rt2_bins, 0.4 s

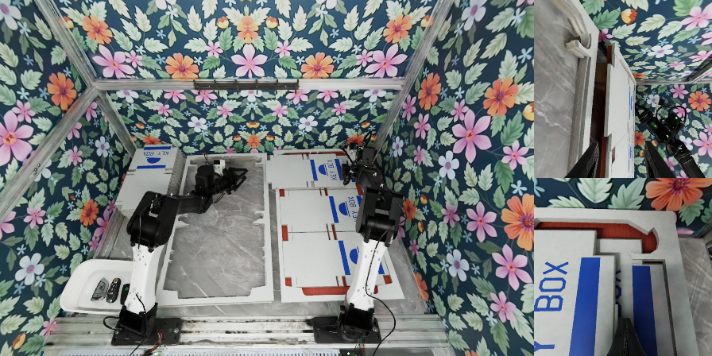R 603 -423 67, 70 0 -72, 2 -100 2, 0. L 546 30 109, 59 -78 -19, 2 -22 97, 43. Camera -107 -62 916, 62 0 -79, -1 -100 0

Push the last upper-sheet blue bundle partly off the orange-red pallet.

0 128 128 128 128 129 128 255 136 110 120 127 127 119 136
